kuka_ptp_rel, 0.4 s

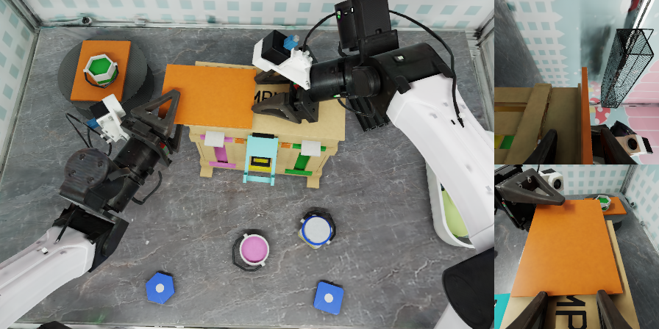R joints 21 117 108 -45 -52 -49, 422 -10 229, 8 86 -50, 100 -8 2, 50. L joints -20 86 33 53 8 -89, 403 133 214, 88 -47 -2, 2 -1 100, 41. Camera 122 1 729, 33 2 -94, 3 -100 -1

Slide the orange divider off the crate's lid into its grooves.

R: PTP_REL {A1 0.00, A2 0.00, A3 0.00, A4 0.00, A5 -0.01, A6 -0.06}
R: GRIP(49.7)
L: PTP_REL {A1 0.00, A2 0.00, A3 0.16, A4 -0.10, A5 0.10, A6 0.00}
L: GRIP(40.4)
